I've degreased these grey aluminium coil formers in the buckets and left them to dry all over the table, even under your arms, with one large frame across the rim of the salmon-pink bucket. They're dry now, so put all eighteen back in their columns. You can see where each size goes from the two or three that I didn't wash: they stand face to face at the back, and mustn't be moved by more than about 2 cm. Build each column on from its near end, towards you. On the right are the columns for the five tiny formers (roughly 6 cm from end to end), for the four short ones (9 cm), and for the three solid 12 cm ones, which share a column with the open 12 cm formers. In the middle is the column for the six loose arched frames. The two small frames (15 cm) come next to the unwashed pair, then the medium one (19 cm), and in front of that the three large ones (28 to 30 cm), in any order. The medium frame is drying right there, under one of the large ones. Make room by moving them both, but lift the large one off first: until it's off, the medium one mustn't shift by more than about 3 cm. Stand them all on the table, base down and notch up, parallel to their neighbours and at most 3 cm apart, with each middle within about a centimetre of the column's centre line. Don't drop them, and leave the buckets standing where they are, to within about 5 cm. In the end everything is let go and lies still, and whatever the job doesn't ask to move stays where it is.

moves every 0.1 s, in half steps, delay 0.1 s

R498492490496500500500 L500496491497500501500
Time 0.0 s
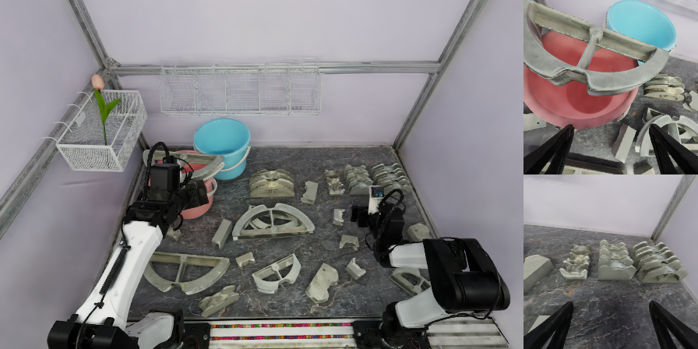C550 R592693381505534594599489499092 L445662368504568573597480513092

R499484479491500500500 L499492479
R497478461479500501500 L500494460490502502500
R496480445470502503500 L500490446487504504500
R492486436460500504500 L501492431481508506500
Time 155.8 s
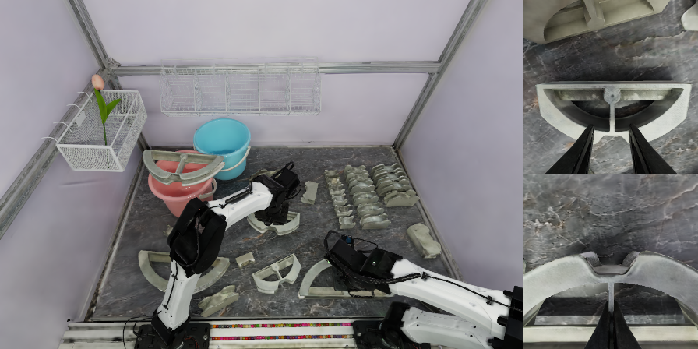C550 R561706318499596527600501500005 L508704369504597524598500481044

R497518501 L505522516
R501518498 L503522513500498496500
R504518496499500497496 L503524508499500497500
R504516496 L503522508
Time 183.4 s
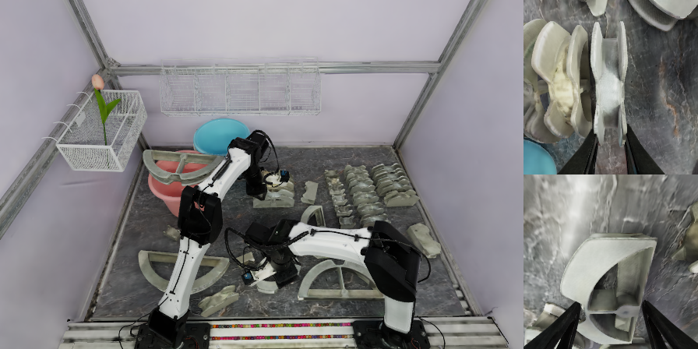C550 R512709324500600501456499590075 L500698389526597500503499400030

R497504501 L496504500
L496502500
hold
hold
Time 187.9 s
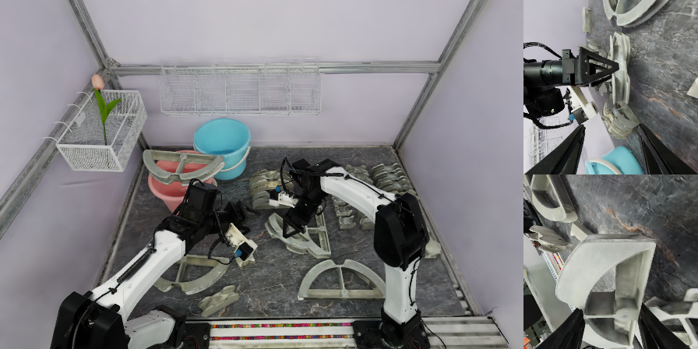C550 R520691349458585467547551572059 L494672348576556533453583470065

R470480505496500512490 L513546500487498504500
R476478504498500513490 L511542501487498503500
R479474503498500513490 L507536504489496504500
R484472501500500513490 L507532504489496504500
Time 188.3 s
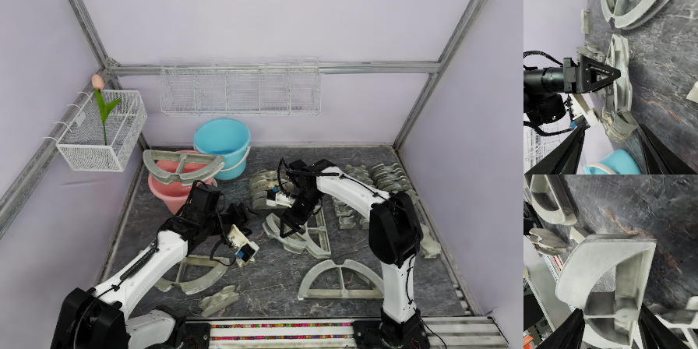C550 R518693350458584466547553571059 L495674347576556531452582469065

R483472503501500512490 L507530504490496502500
R485472504501500512490 L505530503490498502500
R485472504501500512490 L505530503489498504500
R486474502499500511490 L504526502492498503500
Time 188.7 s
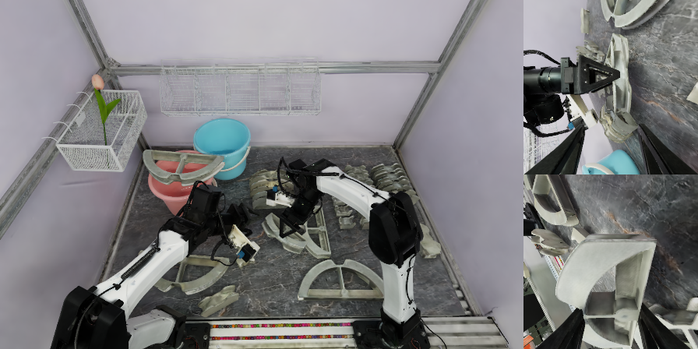C550 R517692350457583466546553571059 L496675347576557531452582468065

R491482500499500506490 L502516501
R497488496 L502506501
R502494496
R501496498
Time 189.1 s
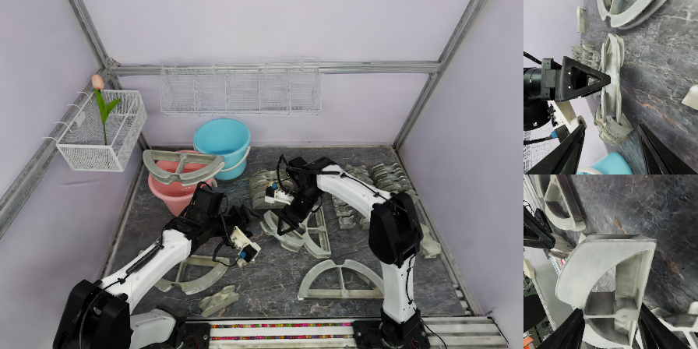C550 R516690350454582465545555570059 L496677347575558530452580465065

R503498499
hold
hold
L511504510501496498500
L522508522504492496500
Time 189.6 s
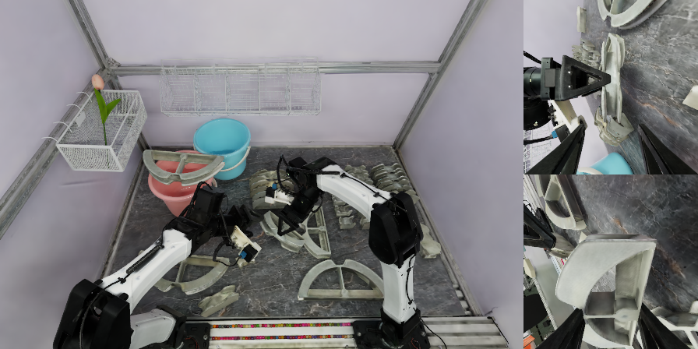C550 R516690350454581465545556570059 L496678348575558530452580465065

L532518525504492496500
L532520525504494496500
L530514526504494496500
L524506523506494496500
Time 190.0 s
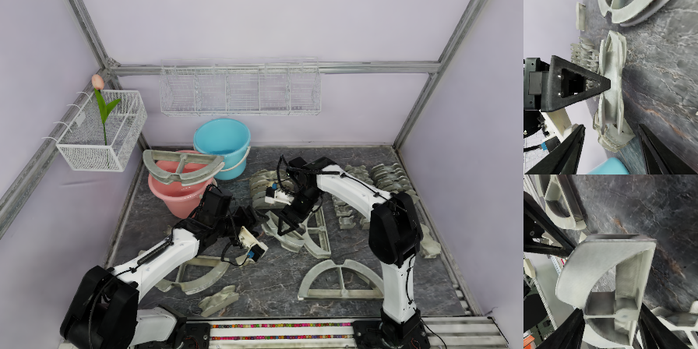C550 R516690350454581465545556570059 L501682350575558532453581464065

L518500518506496496500
L513502511504498497500
L509506504500500500500
L509512500
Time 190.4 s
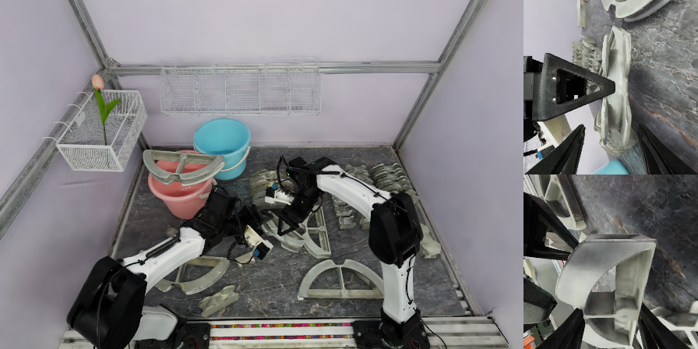C550 R516690350454581465545556570059 L504683352576556533454582465065

L510514498497504501500
L510512498
L507508499499502502479
L507500499500502500479
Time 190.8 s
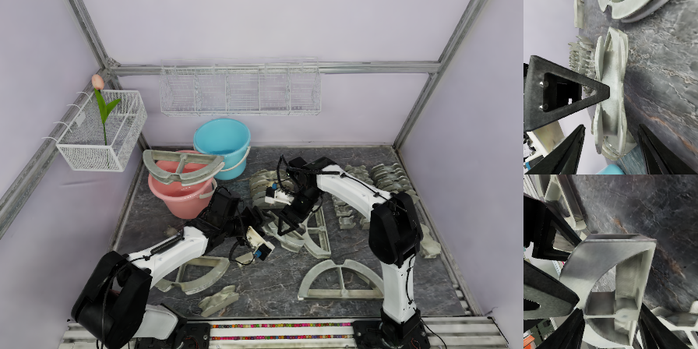C550 R516690350454581465545556570059 L505685352575558532453581464061

L504498500501502498488
hold
L501496503
hold
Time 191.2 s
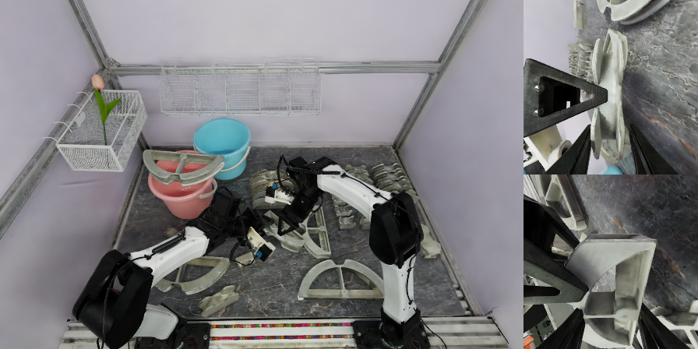C550 R516689350454581465545555570059 L506686351575558531453581464045

hold
L502498501500500500460
L502498501500500500460
L504490502504502497471
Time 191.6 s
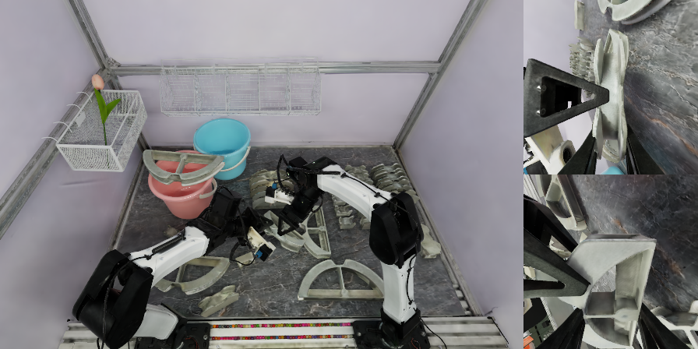C550 R516689350454582465545555570059 L506685351576557531453581465030

L506482505504502496471
R500502500500500500528 L509472509508502493471
R500502500500500500528 L513462511512504490490
R500502500500500500525 L513464509512504490490
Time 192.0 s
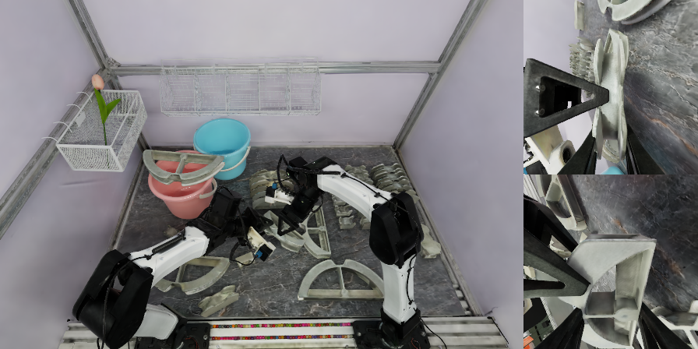C550 R516689350453582466544555571073 L506685351576557531453581465030

R500506500 L513462509512504490490
R505500503 L512464508512504490490
R512490508 L509464509512502490490
R525474513496502496500 L505476507509502491490
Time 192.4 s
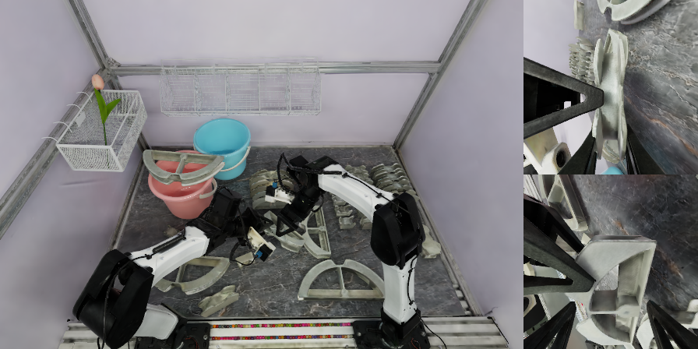C550 R516688350453582466544555571086 L506685351576558531453581465030

R538460519497504492500 L501486503507502490490
R554462522495512484500 L497496505497498492490
R568472521493516474500 L494502508490494493490
R565492530496526464500 L497496519479488492490
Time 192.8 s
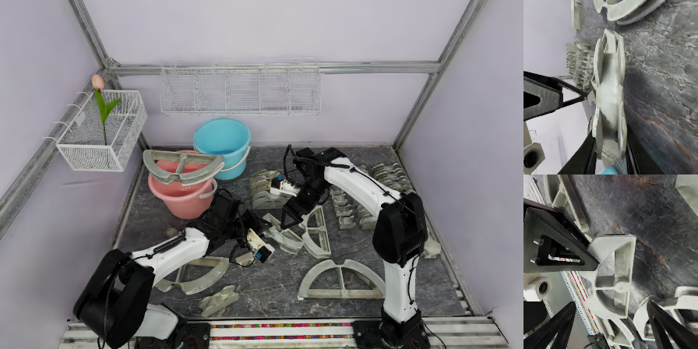C550 R519682353452582468545554570086 L505688351575559530452580463030

R556508544497536461500 L497492523471484495490
R545522554500540460493 L502482528464480496490
R539530560502544461493 L505470534464478496490
R538536564501546462491 L504466533462474496490
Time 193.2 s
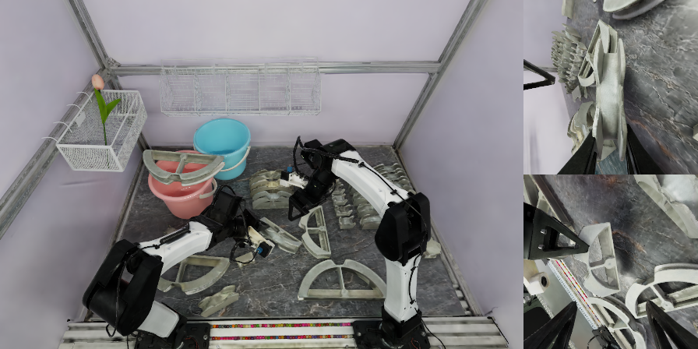C550 R527679359459588476562546563082 L503693353571566526455570445030

R536542567501546462495 L498474530460472500490
R535544573503548463493 L495478529456470503490
R535544578504550464500 L494480530455470504490
R537544579506554465500 L494476530457468505490
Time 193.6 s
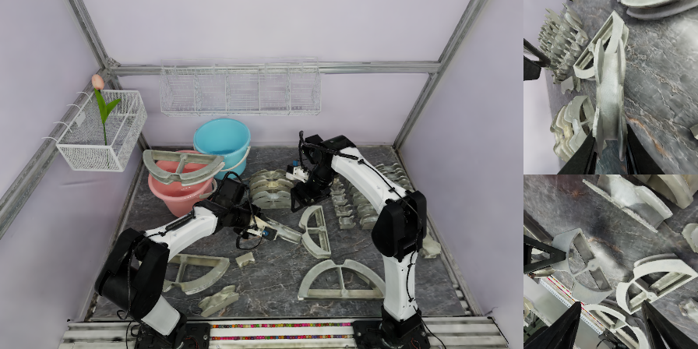C550 R531681367467593485579536550072 L503692357566573520462555426030

R538542580509556464500 L494472530459468506490
R539542582511558465500 L491472527459468506490
R539540582512558468500 L489472526459466506490
R541540583515560470500 L488474523459466506490
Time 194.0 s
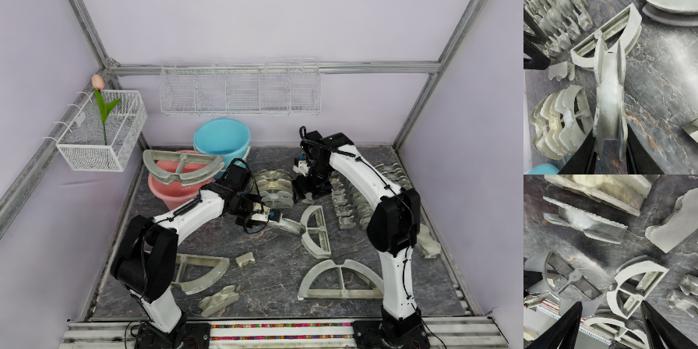C550 R534684375476597494591525534071 L503691361560579514470538413030

R543540584515560470500 L487474521458466508490
R543538584516560472500 L487474518458466508490
R542536586520560474500 L486474515459464511490
R545538585520562474500 L486478515462464510490
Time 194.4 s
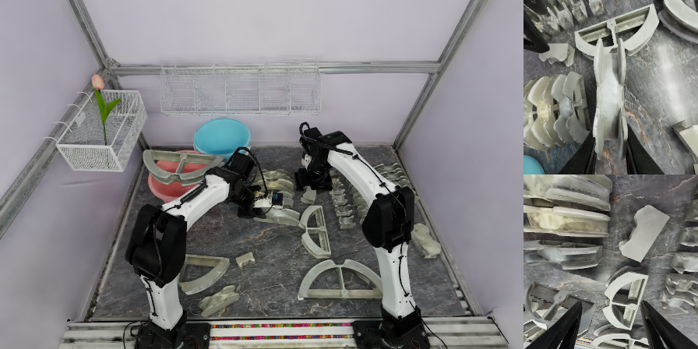C550 R538686384485599505598514511071 L502689366554584507484518403030

R545538585521562475500 L485480517462466510490
R540540581521554479500 L490492524475474505490
R538542568518546482500 L495502529487484500490
R533538559514538485500 L498506526496490498490
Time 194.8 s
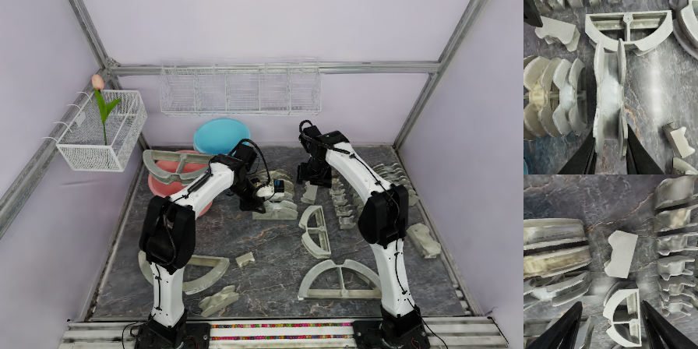C550 R543689394496599516599506485071 L501689370548588500501500400030

R527536549512530486500 L504500524502496496490
R521538539509522487500 L504494524504498496490
R519538530505514489500 L505490525507500495490
R517540524503510490500 L504490524507500495490
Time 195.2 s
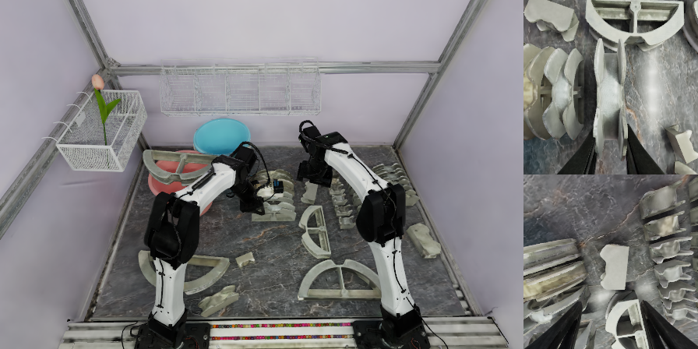C550 R545692398500598519597505476071 L500694371547588498503496400030

R518546518501508489500 L503492521507500495490
R518552513496508489500 L502494519507500495490
R519556512496506489500 L502496519507502495490
R518548513496506489500 L502496514504502496490
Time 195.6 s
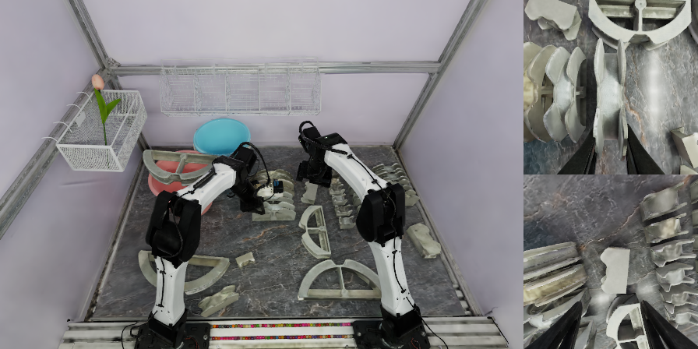C550 R545693399500598520597505475071 L500695373547588499504497400030

R519544512498506490500 L499496511
R516538513498506490500 L501492507
R514538512498506490500 L501486507504502496490
R514534512498506490500 L501484507504502496490
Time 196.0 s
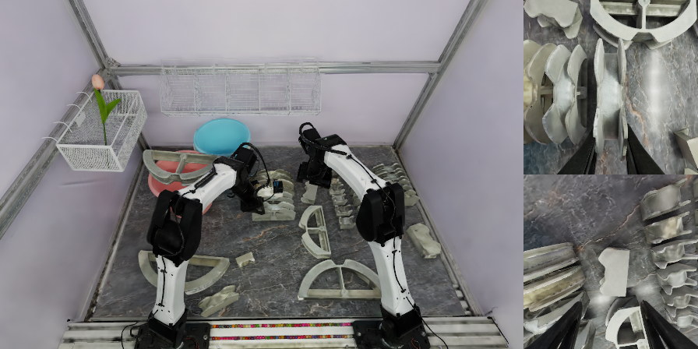C550 R545695399500598520597505474071 L500697374547588499504497400030

R514534512498506490500 L501484507504502496490
R514528512500506491500 L501484507504502496490
R513516511501504494500 L502484505504502496490
R507500508504504497500 L504484504504502496490
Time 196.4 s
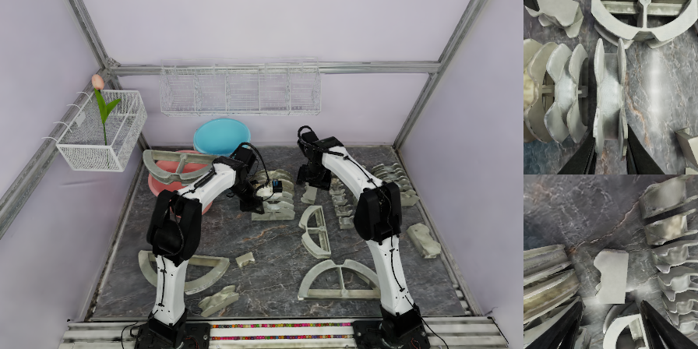C550 R546699400503598518596501474071 L500697374547588499504497400030

R503496504 L507486504
R499496502 L505486503
R498496499 L505486503
R499496497 L504488500
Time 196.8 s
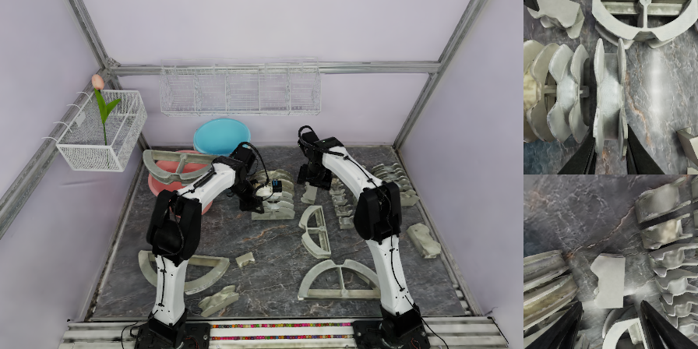C550 R547699401505598519596501472071 L500696375547588500504498400030

R499496497 L504490500
R499496497 L503492499
R499496497 L501492498
R499496497 L500492500
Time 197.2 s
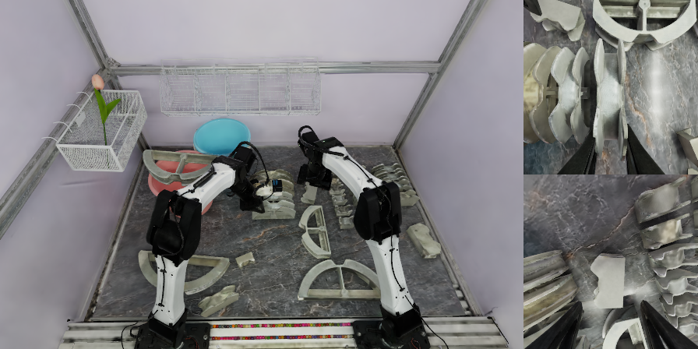C550 R547699401505598519596501472071 L500696375548588500503498400030

R499498497 L500494500
R499498497 L500494500
R499498497 L500494500
R499496497 L500496500
R498496499
R498494499
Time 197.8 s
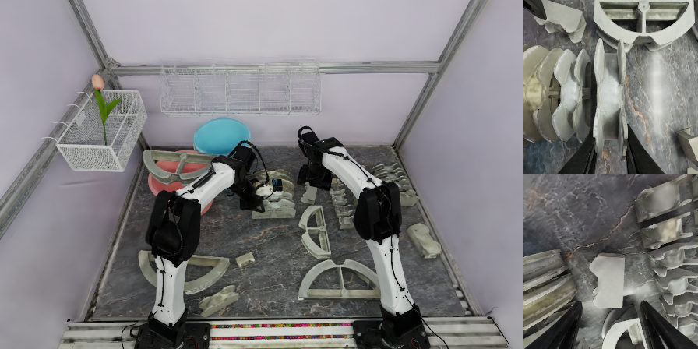C550 R547700401505598519596500472071 L500695375549587501503499400030

R498494499
R498494499
R498506508 L503508504
R498518517504502500500 L507516508501500498490
R496530521 L505522512
R499542520 L505528512
R501548516 L503534508
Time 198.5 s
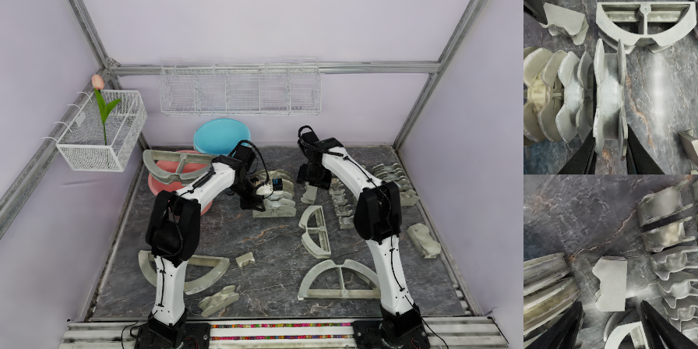C550 R547700402504598521596502472071 L501695376550587502503501400030

R503550513 L502540505
R504548511 L498544504
R506554505495500497500 L496548498494500504490
R508558502493500496500 L496552496491500504490
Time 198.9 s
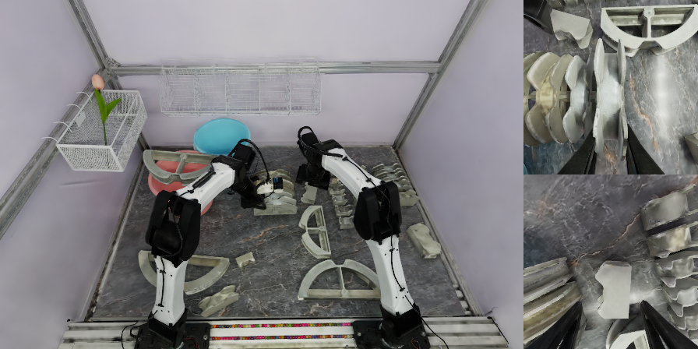C550 R546701404503597524596503472071 L502694377551586504503503400030

R509558500491500496500 L494556495489500504490
R509554500491500496500 L491560491488500505490
R507550499491500496484 L492560489488500505490
R507544499493500496484 L492560489487500507490
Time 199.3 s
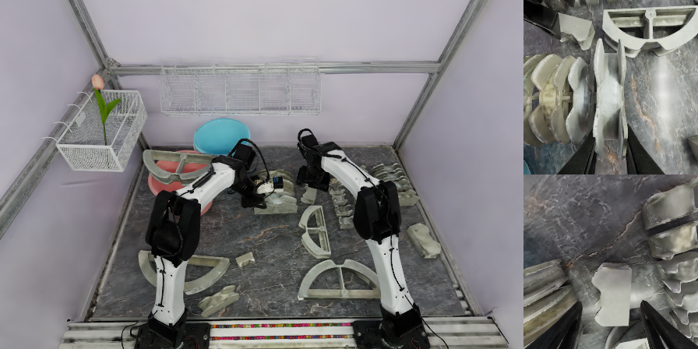C550 R547704404504597523596503471068 L502694378551586505503504400030

R505542498493500496491 L492556489487500507490
R505540498493500496500 L491554491488500505490
R506536501493500496500 L491554491488500505490
R504536500493500496500 L491554491488500505490
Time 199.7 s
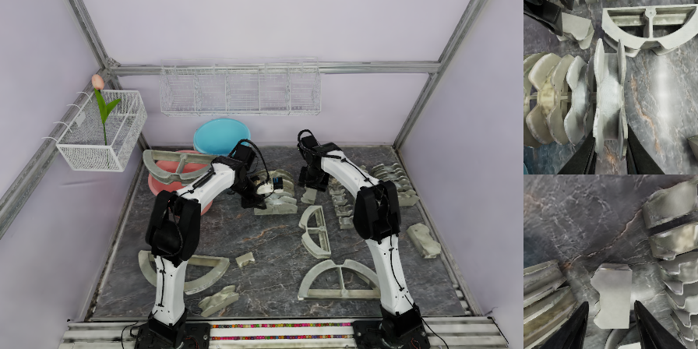C550 R547705404504597522596503471056 L502695378551586505503504400030

R504532500495500497500 L492550489488500505490
R504516502 L495534493491500504490
L497512496
R501494503
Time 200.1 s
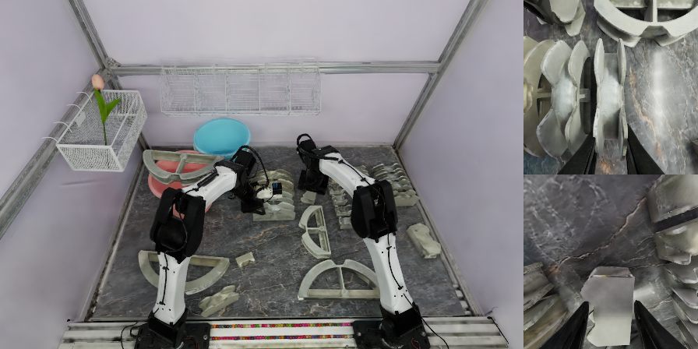C550 R548710403506598519596500471056 L501702376549587500503498400030

R499494502 L499492502
R500496500 L499492502
R500496500 L499492502
R500496500 L500492500
R500496500 L500494500
R500496500 L500494500
R500496500 L500494500
R500496500 L500494500
R500496500 L500494500
R500496500500500500460 L500496500502500501514
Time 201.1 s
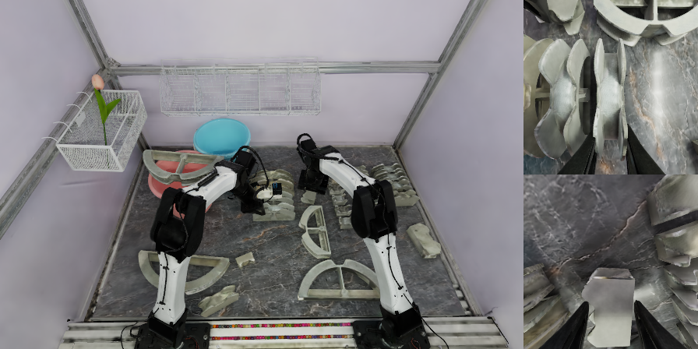C550 R548710404505598519596500471056 L501702376549587500503498400030

R500496500500500500460 L500498500502500501510
R498490504502500501461 L500498500502500501509
R496484507504500502461
R495468511507500504461 L491486500
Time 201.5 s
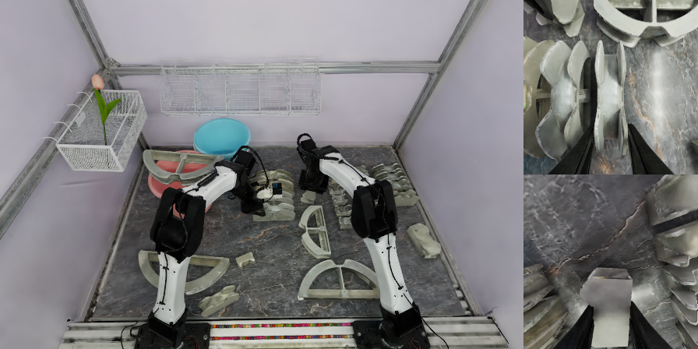C550 R548710403506598519596500471040 L501702376550587500503498400040

R495452515510500503490 L480472499
R495434515512502504490 L470448498498492504500
R493418514511502505490 L460430496497486505500
R494412508508504506490 L464428496494472508500
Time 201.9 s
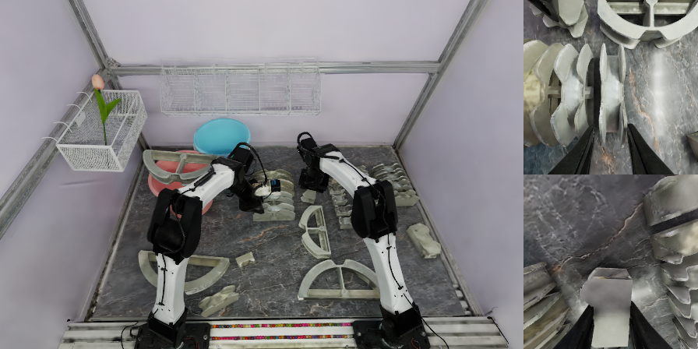C550 R548709403506598519596500471040 L500699377550587501504499400040

R495410502505504507490 L471434495491460513500
R489422504510510516490 L496448503495450511508
R483434507513516524490 L514460512501444507508
R480440508515522532490 L534464513504442500512
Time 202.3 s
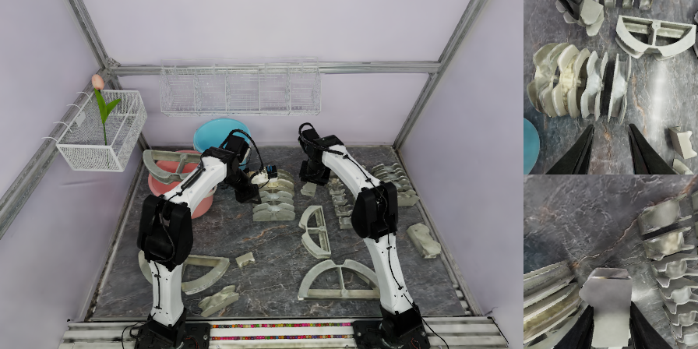C550 R547699405503598522595504470040 L497683379549587511521501402045

R476430513521524538490 L547464514510440494507
R472424515524526541490 L547468513508440488511
R470420519527526545490 L546472512508438484508
R471424517524526546490 L547476514506438479508
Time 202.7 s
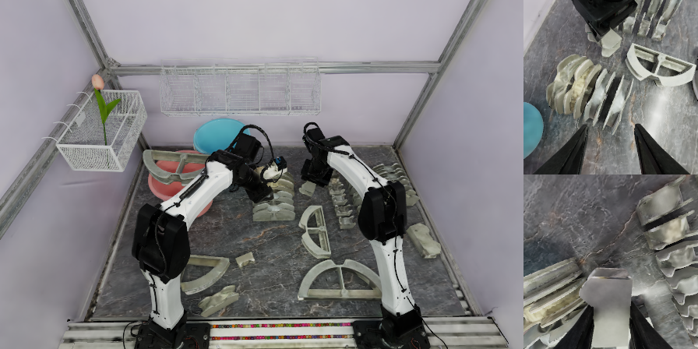C550 R545696403493597524591516461040 L505675378549583526543503410059

R473430513522524545490 L547480513506440474500
R476434508521522544490 L547484513506442470500
R475436505521522544490 L547484513508442466500
R475436501519520543490 L547488510508444462500
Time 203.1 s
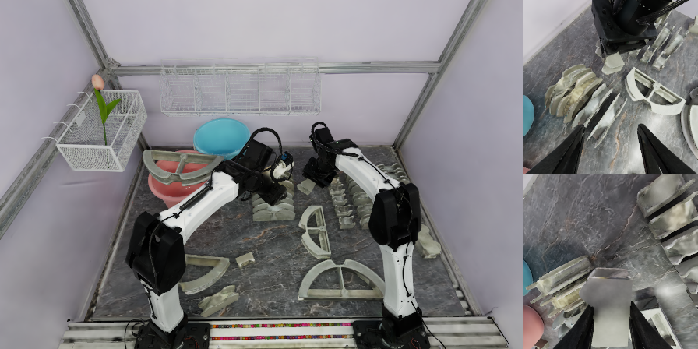C550 R544693401482594529582531452040 L514671376552576539563497422065

R476432504521520544490 L545488509510446458500
R477434502521520544490 L541490507507450454500
R479434498521520544490 L539490506508450453500
R478436496518518545490 L535492502505452449500
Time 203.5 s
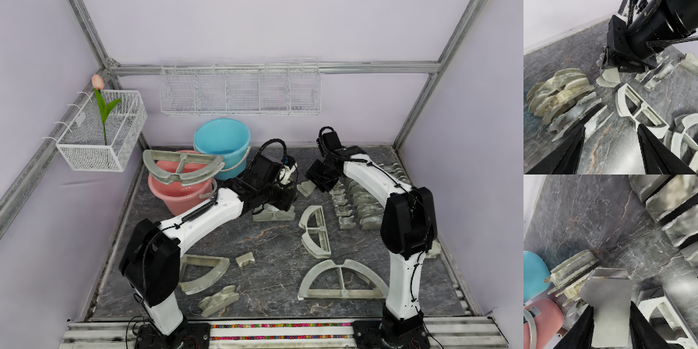C550 R544691397472590533572543445040 L521670373556566550575485436065

R477436493518516545490 L530494497505454449500
R478438491517516547490 L524496492503456445500
R478440487517516547490 L521494490504458444500
R480442481517514547490 L516494486500460442500
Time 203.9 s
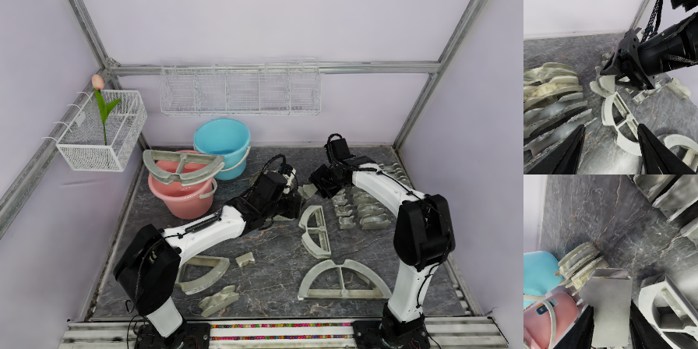C550 R544689391462585536560552439040 L526673369560555558580467449065

R479442479517514547490 L513494482499462439500
R481446475515512546490 L512498481499466444500
R482450478514510543490 L507500486498470450500
R482452482514508538490 L504500491498472459500
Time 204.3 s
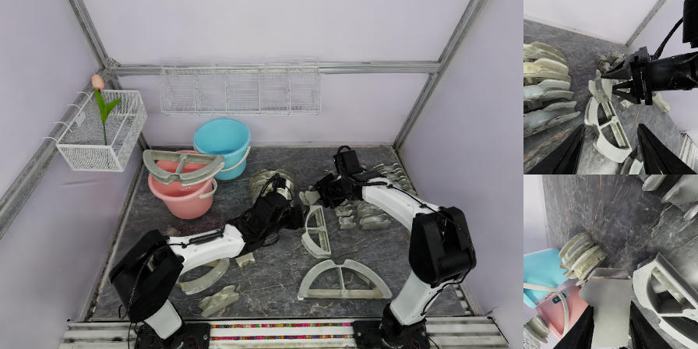C550 R544690384454580539547559434040 L529675363564545563576449460065

R481452497514506530490 L500494500500476469500
R483454503515504523490 L501502507503482481500
R486456506514502521490 L501512512502486492500
R488460501513500518490 L501526512501490498500
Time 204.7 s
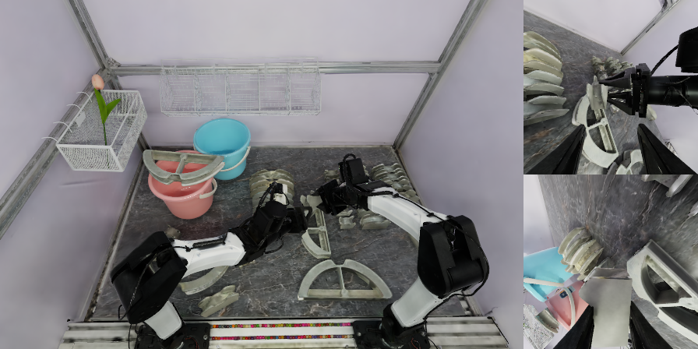C550 R544690379449576540538562431040 L531675361566536566569436466065

R489462499513500515490 L501538512500492504500
R489464499513500515490 L504544511499492506500
R489464499514500516490 L504544511499494506500
R489464499513500515490 L506540510499494506500
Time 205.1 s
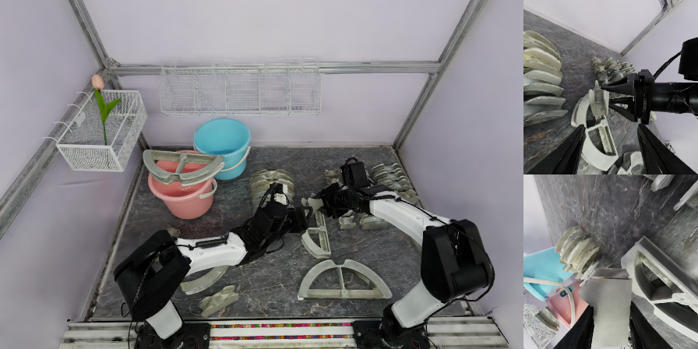C550 R545691376448576540536562430040 L531676361565536567569436467065

R488462505515498514490 L504532509500494504500
R487458513515498514490 L504526509503494504500
R486458515515498514490 L503520508503494504500
R485458517515498514490 L503518508504494502500
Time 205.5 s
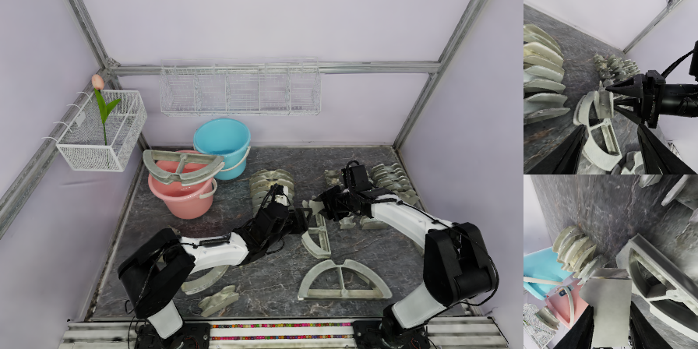C550 R546691375448575540535562430040 L531678362565537566570436467065

R486460515513498513490 L503518508503494504500
R486460515514498512490 L503518508503494504500
R487464513513498511490 L501516507503494504500
R490472511512498508490 L499506506504494502500
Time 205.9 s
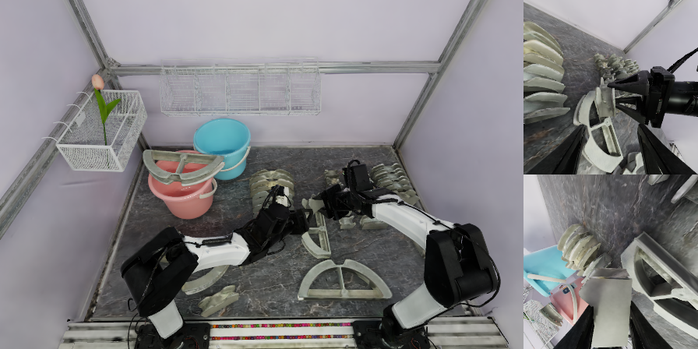C550 R545689375446573542534565431040 L532680362564538567571437468065

R494484508506498505490 L497498505
R498496504 L498498504
R500502500
hold
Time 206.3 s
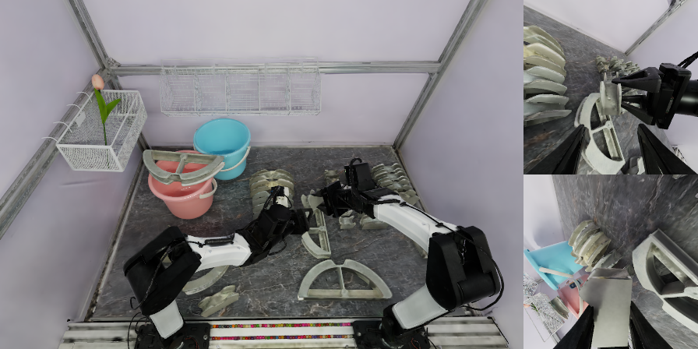C550 R544686377443569544532568434040 L532680363563536569571438468065

L499506497
L501506498
L501504498
L499504497
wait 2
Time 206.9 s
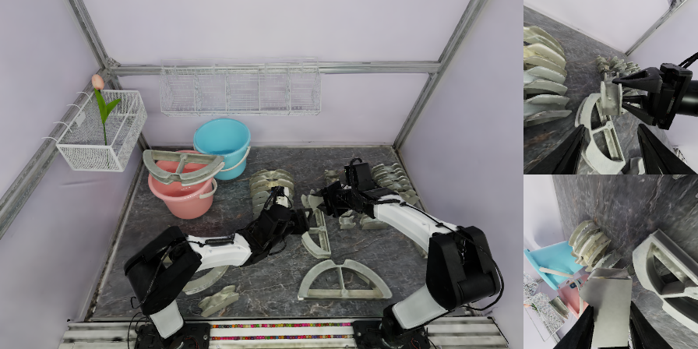C550 R544686377443569544532569434040 L532680363562537569572438468065

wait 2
L506504510497502496500
L513506522498502495500
L521510533
L525504535
L521492535501500494500
L515486532504498493500
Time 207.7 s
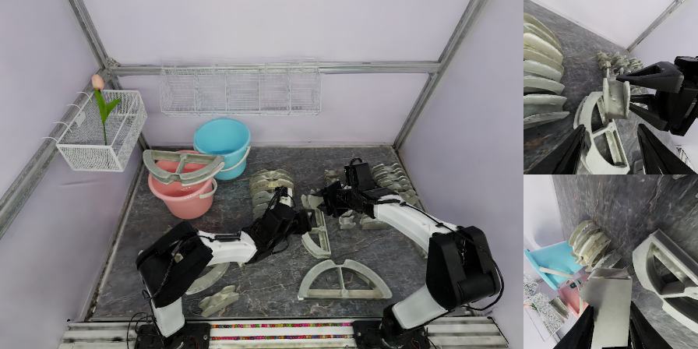C550 R544686377443569544532569434040 L535685365563539567572438469065

L513484529503498495500
L513492524
L513496522
L513500520
